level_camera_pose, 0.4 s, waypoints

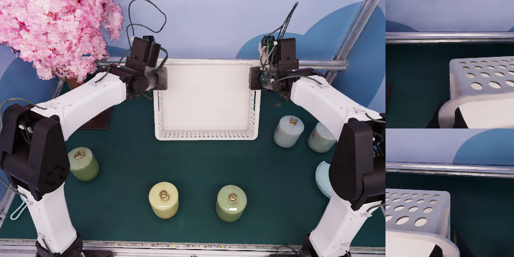R 208 545 615, -11 62 78, 99 6 9, 9. L -115 544 611, 9 62 78, 100 -6 -7, 10. Camera 751, 0 80 60, 100 0 0
R552636404489562578599506509009 L471636403509562578600494493010

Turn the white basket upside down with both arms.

R545628414492511599600502508000 L468627414510511599599497490000
